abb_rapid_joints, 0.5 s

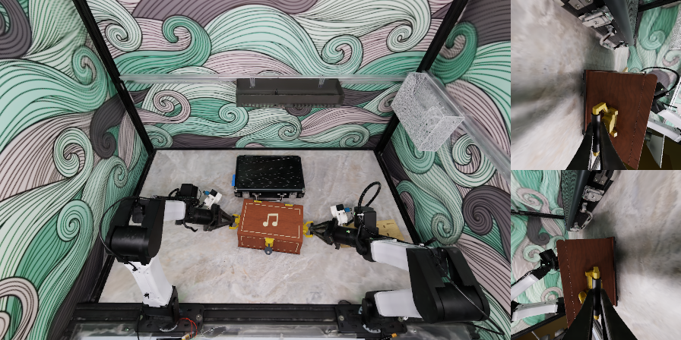R joints 3 80 19 16 -50 48, 267 -161 75, 42 79 -45, -13 -44 -89, 10. L joints -4 104 47 -13 59 -18, 311 138 57, 12 -87 -48, -2 -49 87, 10. Camera -139 40 871, 65 1 -76, 0 -100 0
T_ROB_R: MoveAbsJ [3.2,79.5,19.0,15.6,-49.7,48.1], vmax, fine, tool0;
T_ROB_R: g_MoveTo 10.0;
T_ROB_L: MoveAbsJ [-4.0,104.5,46.7,-12.9,59.0,-18.0], vmax, fine, tool0;
T_ROB_L: g_MoveTo 9.7;

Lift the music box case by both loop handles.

T_ROB_R: MoveAbsJ [3.3,79.0,20.3,15.8,-50.6,47.8], vmax, fine, tool0;
T_ROB_R: g_MoveTo 0.0;
T_ROB_L: MoveAbsJ [-3.7,101.8,48.2,-10.9,61.7,-20.7], vmax, fine, tool0;
T_ROB_L: g_MoveTo 0.0;
